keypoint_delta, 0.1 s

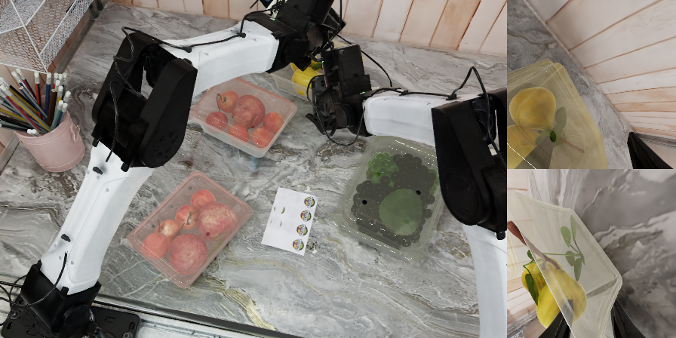R 143 689 617, -12 69 72, 11 73 -68, 38. L 130 582 689, 36 55 75, 60 -75 26, 70. Camera 720, 0 84 54, 100 -1 0

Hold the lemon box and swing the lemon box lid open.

R498490490505500502503501502 L499473494507486497517486510
